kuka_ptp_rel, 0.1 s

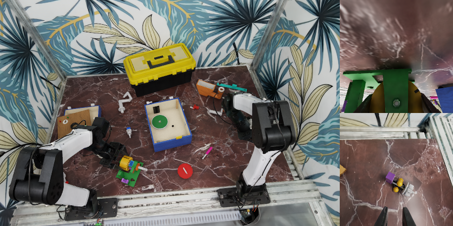R joints 1 104 62 -72 35 106, 224 -396 67, -33 -59 -74, -94 21 26, 21. L joints -11 84 40 -49 30 -77, 174 183 42, -16 -49 -86, 92 -39 5, 60. Camera -139 -7 882, 55 -3 -84, -8 -100 -1

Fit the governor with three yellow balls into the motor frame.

R: PTP_REL {A1 -3.30, A2 -2.17, A3 -0.77, A4 1.47, A5 -3.28, A6 -9.05}
R: GRIP(31.6)
L: GRIP(18.4)
